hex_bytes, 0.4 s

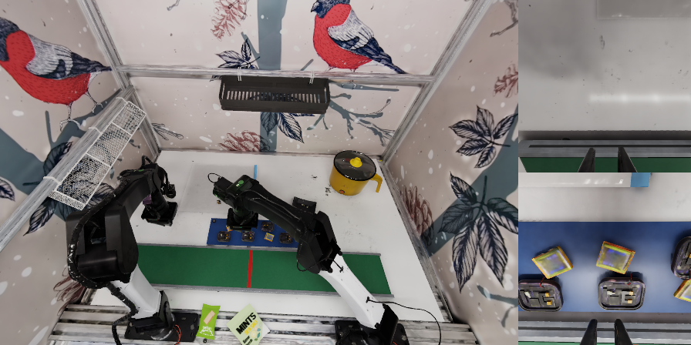R -47 748 378, -2 100 1, 100 2 -4, 12. L -320 731 392, 0 100 -1, 100 0 -4, 19. Camera 809, 1 75 66, 100 -1 0

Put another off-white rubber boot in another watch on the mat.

8EB9DC7587E57EF8C1DDC800800800800800800C90
